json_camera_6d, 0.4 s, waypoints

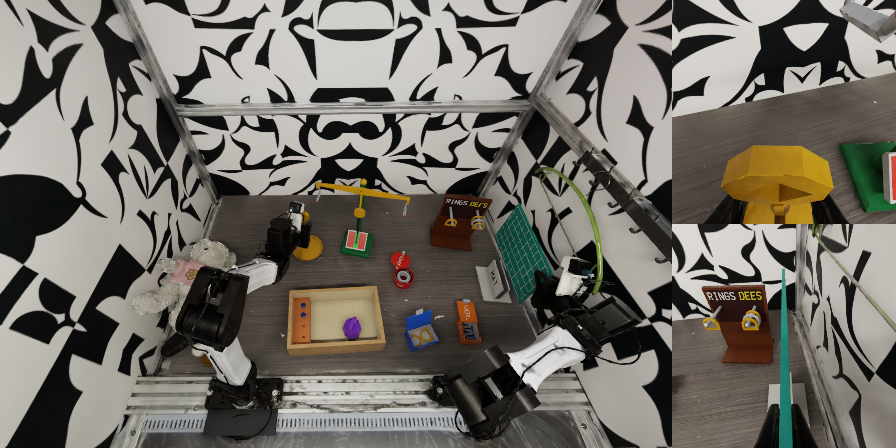R 536 133 742, 9 -56 82, 99 10 -4, 5. L -109 -4 955, 28 -49 82, 95 23 -19, 40. Camera 903, 0 -62 -78
{"right": {"position": [0.536, 0.133, 0.742], "rotation": [0.064, -0.820, -0.569, 0.994, 0.104, -0.037], "gripper": 0.005}, "left": {"position": [-0.109, -0.004, 0.955], "rotation": [0.100, -0.837, -0.538, 0.953, 0.235, -0.189], "gripper": 0.040}}

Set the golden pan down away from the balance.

{"right": {"position": [0.536, 0.137, 0.747], "rotation": [0.058, -0.822, -0.567, 0.993, 0.104, -0.048], "gripper": 0.000}, "left": {"position": [-0.110, -0.003, 0.955], "rotation": [0.100, -0.839, -0.535, 0.954, 0.234, -0.188], "gripper": 0.002}}
